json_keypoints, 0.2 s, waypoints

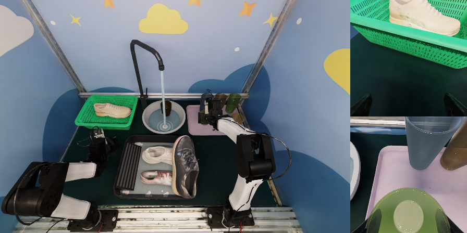R 501 -253 109, 69 3 -72, 5 -100 0, 72. L 365 335 57, 84 26 -47, 30 -95 2, 96. Camera -59 -40 794, 63 -3 -77, -2 -100 2
{"right": {"points": [417.6, -256.4, 195.6, 498.5, -206.9, 108.9, 502.7, -298.9, 109.1]}, "left": {"points": [264.2, 304.2, 114.2, 382.7, 279.6, 58.4, 347.8, 390.2, 56.1]}}

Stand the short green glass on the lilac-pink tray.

{"right": {"points": [414.8, -284.7, 205.2, 503.3, -243.0, 123.2, 501.5, -330.2, 123.3]}, "left": {"points": [264.3, 304.2, 114.4, 382.8, 279.6, 58.6, 348.0, 390.2, 56.3]}}
